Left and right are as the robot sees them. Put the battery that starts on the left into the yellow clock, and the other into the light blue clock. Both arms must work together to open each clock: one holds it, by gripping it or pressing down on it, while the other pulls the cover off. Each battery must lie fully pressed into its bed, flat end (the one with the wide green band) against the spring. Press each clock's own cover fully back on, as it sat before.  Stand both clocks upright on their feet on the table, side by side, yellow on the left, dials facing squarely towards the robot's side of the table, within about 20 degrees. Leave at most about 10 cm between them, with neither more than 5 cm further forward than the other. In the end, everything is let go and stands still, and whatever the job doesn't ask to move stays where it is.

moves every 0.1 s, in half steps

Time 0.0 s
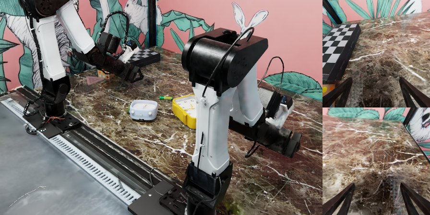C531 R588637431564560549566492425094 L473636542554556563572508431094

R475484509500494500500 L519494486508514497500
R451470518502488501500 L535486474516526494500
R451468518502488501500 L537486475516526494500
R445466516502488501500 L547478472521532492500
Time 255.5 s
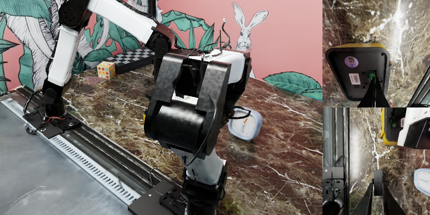C531 R526621415476591534567490573019 L502635455501600496433498426002

L508518501500500500500
L508524501
L507530503501500503500
L507536503
L506536502
L506536502
L503548503501500507500
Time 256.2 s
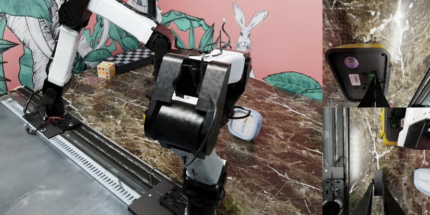C531 R526621415476591534567490573019 L502635455501600496433498426002

L498556504502500510500
L498558504502500510500
L498556504502500510500
L498556504502500510500
L503538503502500505500
L508522501500500500500
L508522501
L510520502
L510520502
L510520502
L510520502
L510520502
L510520502
L508520501
L508520501
L508520501
L508520501
L508520501
L508520501
L508520501
L508520501
L504510502
L500502500
L500496500499500497500
L500490500
L500484500498500495500
L500480500499500493500
L506480501500500496500
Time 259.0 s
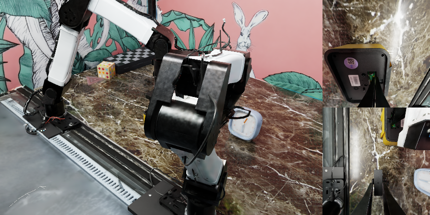C531 R526621415476591534567490573019 L502636455502600496433498426002

L511482500503500499500
L517484501
L522486501506500502500
L513498501507500505500
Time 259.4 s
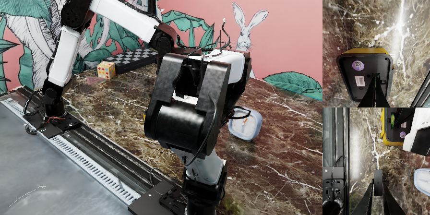C531 R526621415476591534567490573019 L506634455504600496433499426002

L501504503506500507500
L490506502504500506500
L488510502504500506500
L488514503504500506500
L485518504504500506500
L483518504505500509500
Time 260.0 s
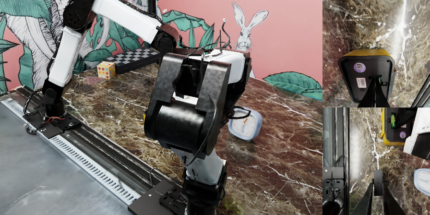C531 R526621415476591534567490573019 L507635455503600496433499426002

L483518504505500509500
L483516504505500509500
L481516503505500509500
L481516503505500509500
L481516503505500509500
L483516504503500508500
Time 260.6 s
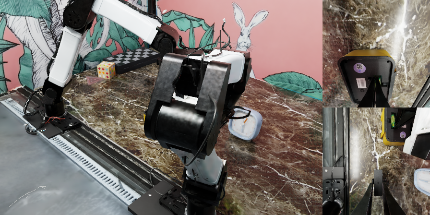C531 R526621415476591534567490573019 L507635455504600496433500426002

L485514504503500508500
L487512505503500508500
L485512504503500508500
L487512505503500508500
L487510505503500508500
L487510505503500508500
L487510505503500508500
L487510505503500508500
L487510505503500508500
L487510505503500508500
L487510505503500508500
L487510505503500508500
L485498504503500508500
L487488505503500508500
L478486506503500508500
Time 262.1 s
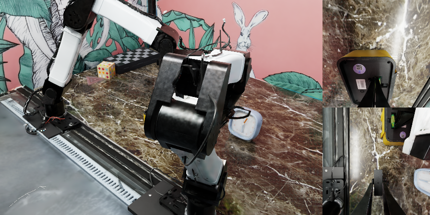C531 R526621415476591534567490573019 L507635455503600497433500426002

L473484508504500506500
L473484506
L473490508502500505500
L478496506
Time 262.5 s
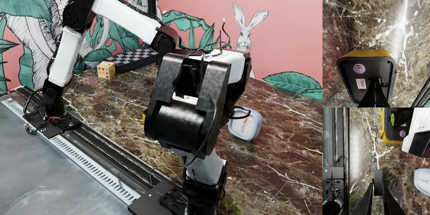C531 R526621415476591534567490573019 L506635456503600498433500426002

L481500505
L481502503
L481506503
L481508503499500506500
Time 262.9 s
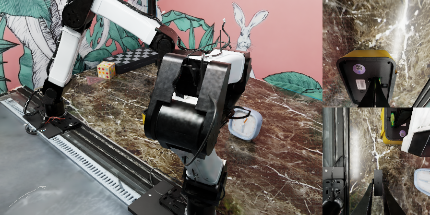C531 R526621415476591534567490573019 L506636456503600498433500426002

L480508502501500507500
L485504500
L494494498
L496494500
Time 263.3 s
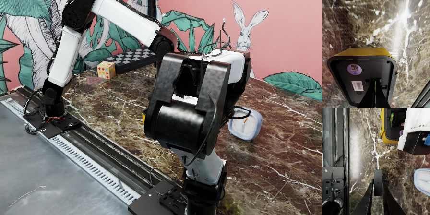C531 R526621415476591534567490573019 L504637456501600498433499426002

L496494500
L494494499
L494494498
L496494500
L496494500
L496494500
L494494499
L494494499
L494494499
L494494499
L494494499
L494502499
L494508499
L493514501500500504500
L493520501
L493526501501500507500
L491532501501500507500
L491534501501500507500
L490534502501500507500
L490534502501500509500
L488534502501500509500
L488534502501500509500
L487534501501500509500
L488534502501500509500
L487534501501502509500
L487534499501502509500
L487534499501502509500
L487534501501500509500
L488534502501500509500
L488534502501500509500
L487534501501502509500
L487534499501502509500
L487534499501502509500
L494518499500500504500
L501502503500500500500
L499494502499500497500
L500488500
L502476501499500491500
L503464499498500488500
L503454499498500484500
L504442500496500483500
L507436499495500481500
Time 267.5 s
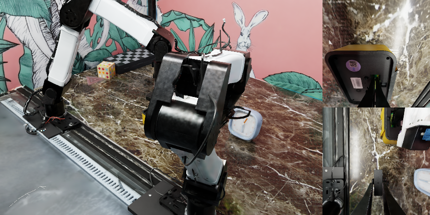C531 R526621415476591534567490573019 L503637457502600500433501426002

L515430496494500478500
L518428499487486479506
L518430503481472483506
L516434509475458487506
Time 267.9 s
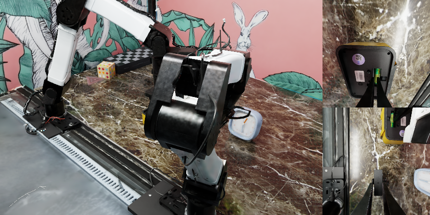C531 R526621415476591534567490573019 L502634459504600498439501421006

L518432510471452487505
L519428506467448486507
L521424502467448486505
L522422501467448486507
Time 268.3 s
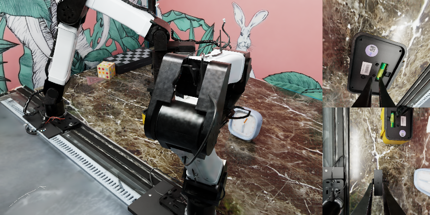C531 R526621415476591534567490573019 L502632462503599490461492408014

L522422501466448488505
L524422499466448488507
L525418502467448486500
L528416501467450486506
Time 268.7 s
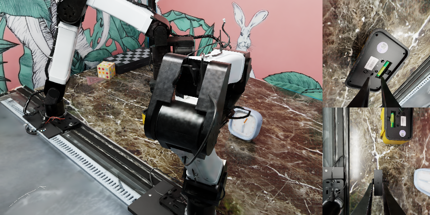C531 R526621415476591534567490573019 L502630465504598480487481403022

L530414502467450486500
L529414504467450486507
L527414503466450488505
R495498511 L526418500471458486507
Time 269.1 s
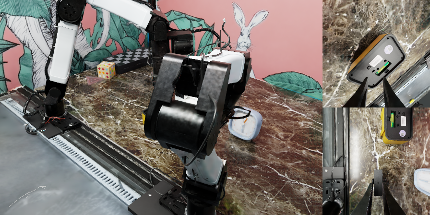C531 R526621415476591534567490573019 L503628467507595471513470405030

R490496518 L526420496476468485500
R490494524503500499500 L527424494481478483500
R495490526 L525426493484484482500
R501486529506506496500 L526428496486486481500
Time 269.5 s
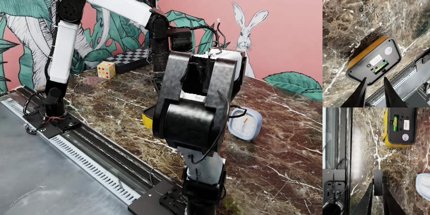C531 R523621417474591533565492575019 L503626468508594466525465410033

R502486527503506497500 L525430498487488479500
R503486528503506497500 L525428498487488479500
R502486527503506497500 L525428498489488480500
R503488523504504495500 L525430498490492478500
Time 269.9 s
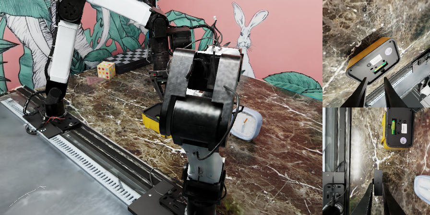C531 R522621419474591533566492575019 L503626468509593464530463412033

R506490518504504495500 L526432496492494477500
R510490513503504497500 L525432498494496478500
R509492510503504497500 L523432497495498476500
R509492510503504497500 L523432497495498476500
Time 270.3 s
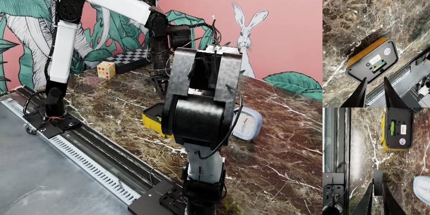C531 R522620420474591533566491575019 L504623468511592463531461413033

R509492510503504497500 L521440496496500479500
R509492510503504497500 L516460498497500486500
R506494507 L507486499
R505498504 L500504500
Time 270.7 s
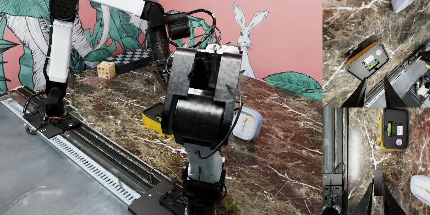C531 R522619421476591535567490574019 L506616467519590461528457414033

L498508499
L498508499
L498508499
L498508499
L498508499
L498508499
L498506499
L498506499
L498506499
R485498524 L499500506491486505500
R472496551502498501500 L500494511483474508500
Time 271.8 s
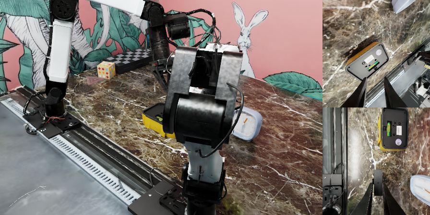C531 R522619423476591534567490574019 L506616468519590460531456415033

R460500574504498500500 L501490518476462511508
R460502583506502501500 L501486518470456513508
R463506586509506499500 L501484513468456514509
R464508589509508499500 L500480511466456514505
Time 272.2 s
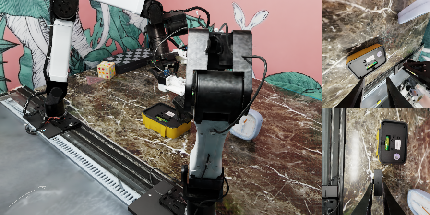C531 R514621434475591533565490576019 L507614472523586454550449430044

R476504566509506499500 L498484504474470510500
R476504566509506499500 L498484504474468510500
R472506571509504499500 L500482504473466512500
R461516581509502499500 L500478511468460514508
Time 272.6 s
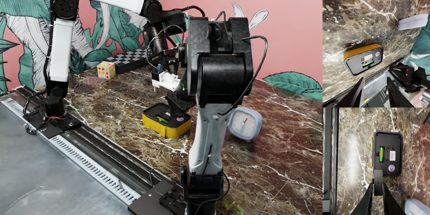C531 R510623444475590535565489575019 L507613473526582449564445446047

R460524583509502499500 L501474513466458514508
R463532580509504499500 L501472513463458515509
R465534581511504500500 L500472511463458515505
R475522559511502500500 L500476504472470510500
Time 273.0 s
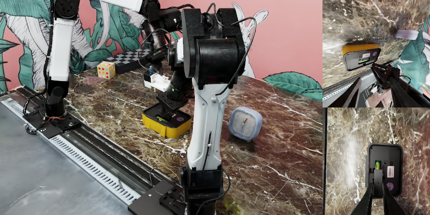C531 R504629455476590536566488575019 L507610477531576443578445470057

R486508538509502499500 L500476504472472510505
R494494519508502501500 L502472505470470509505
R496494514 L503470512465464511506
R495498507 L503468514462462512500
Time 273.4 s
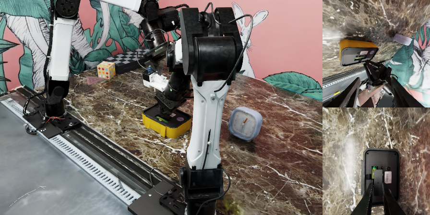C531 R503630458476589539566486573019 L508609479536570438585448491063

R496498505 L503466514461462514507
R497500503 L503464512460462513505
R496500500 L502462510460464513506
R497502501 L502462510457464514500
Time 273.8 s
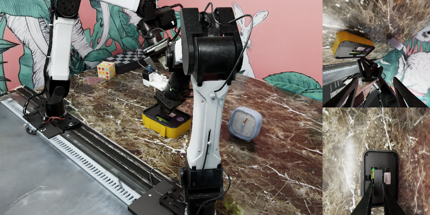C531 R503629459475588540566485573019 L508606482542562434589457517071

L502460512457464514500
L502458512457464514500
L499464506468476508500
L500462504470478504500
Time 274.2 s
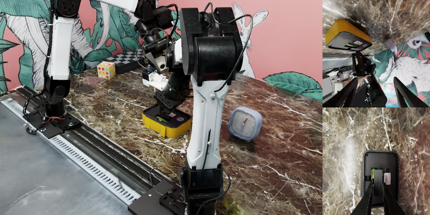C531 R503629459475588540566485573019 L509604485548555432588470538071

L500460504470480504500
L499462506472480505500
L501462507470480504500
L499462506469478506500
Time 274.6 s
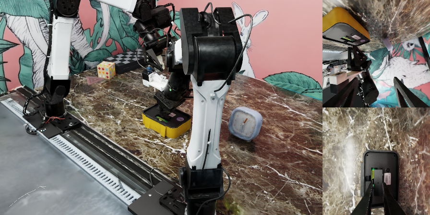C531 R503630459475588540566485573019 L509603486553549430584481550071

L499462506469480506500
L498464504478486501500
L500468500486492498500
L497474497491496496500
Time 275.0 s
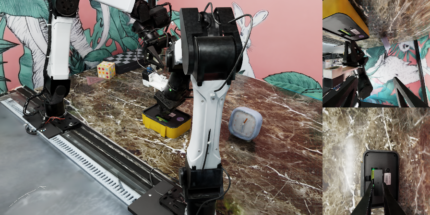C531 R503630459475588540566485573019 L510601488556544430581489558071

L495474496495498496500
L495476496496500494500
L495476496496500494500
L494480498
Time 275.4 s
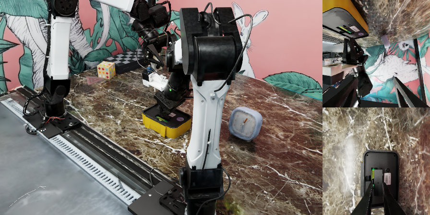C531 R503630459475588540566485573019 L510599487557542430581489558071

L496488498
L498496499
hold
hold
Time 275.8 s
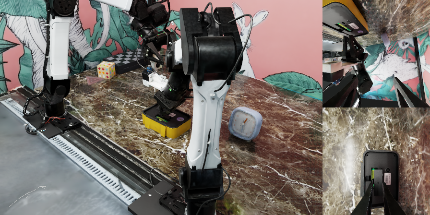C531 R503630459475588540566485573019 L510598487558541429580488558071

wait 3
R495500496
R490502493497502501500
R490504493
R492506492
R498510495496502500500
R498514495494502499500
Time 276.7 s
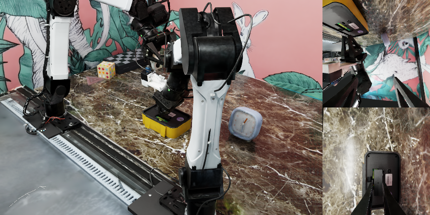C531 R502630458475589539566486573019 L510598487558541429580488558071

R498518495494502499500
R500516496494502499500
R499514497
R499514497496500500500
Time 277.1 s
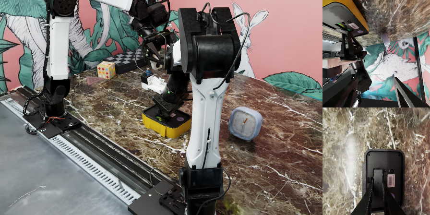C531 R502632458476590537567488574019 L510598487558541429580488558071

R499512497496500500500
R498512499496500500500
R498510499
R497510501496500500500
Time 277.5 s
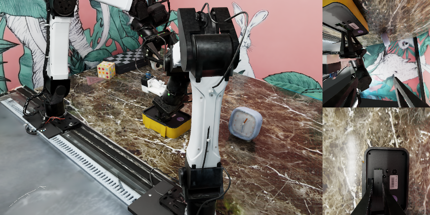C531 R502635458476591534567490574019 L510598487558541429580488558071

R497506501
hold
hold
hold
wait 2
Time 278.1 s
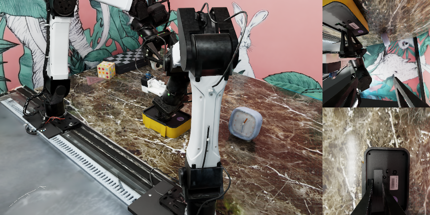C531 R502635458476591534567490574019 L510598487558541429580488558071

hold
R499502497
R499502497
R499502497
R499502497
R499502497
hold
R499502497
R499502497
R499502497498500499514
R499502497500500500509
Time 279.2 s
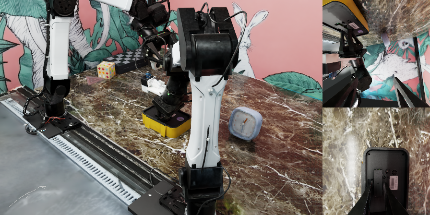C531 R502635459476591534567490574028 L510598487558541429580488558071

R500502496
R501502494
R500502496
R500502496
R502502496
R502494496502500501500
R502484496504500500500
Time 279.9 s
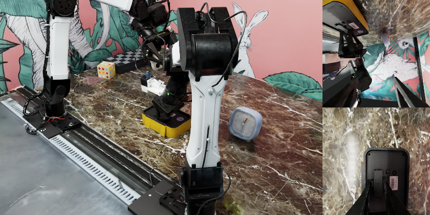C531 R502635458476591534567490574029 L510598487557541429580488558071

R502474496508500501500
R502466496510500502500
R498466504499500502500
R496470514488500502500
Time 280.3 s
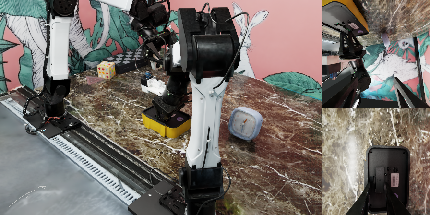C531 R502633457476591533567491574029 L510598487557541429580488558071

R494476519480500502500
R493484521473500502500
R495490507478500501500
R496490498486500503500
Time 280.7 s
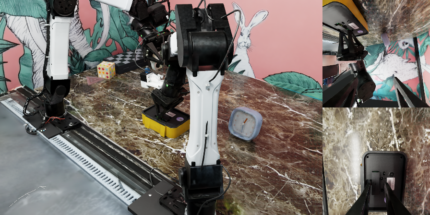C531 R501633460477595523567499574029 L510598487557541429580488558071

R498488495494500504500
R497484503
R495482511
R496482514
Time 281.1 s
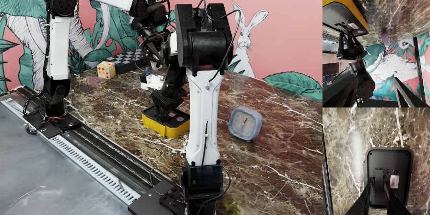C531 R501632458476595519567502575029 L510598487557541429580488558071

R496484514
R498490510
R500494504
R501498503
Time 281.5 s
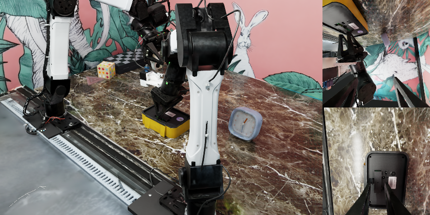C531 R500631459475595521566501575029 L510598487557541429580488558071

R504498502
hold
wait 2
R499498502501500498472
R499498502501500498472
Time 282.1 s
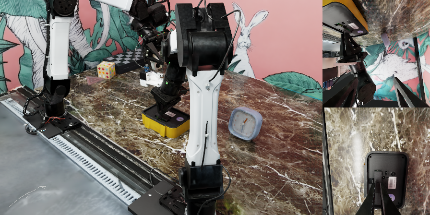C531 R500631459475595521566501575005 L510598487557541429580488558071

R502498501500500500490
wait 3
R500508500
R500514500500502500500
R500520500
R501526498
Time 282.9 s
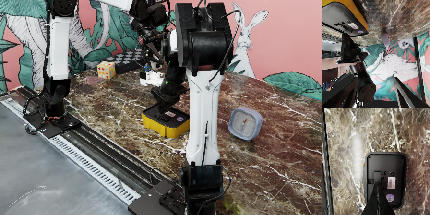C531 R500631460475594522567501575000 L510598487557541429580488558071

R502532494498504499500
R503536488494502498500
R505536489494502498500
R505536489493502497500
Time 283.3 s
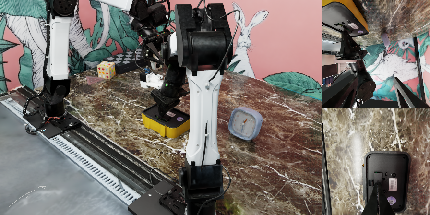C531 R500633459475594521567502574000 L510598487557541429580488558071

R506536487493502497500
R506536485493502495500
R508532486493502495500
R508530486493502495500
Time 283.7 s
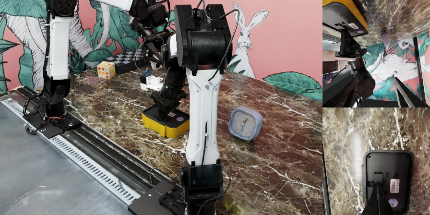C531 R500635459475595520567502574000 L510598487557541429580488558071

R507526488493502495500
R507526488493502495500
R507524488495502496500
R507522488495502496500
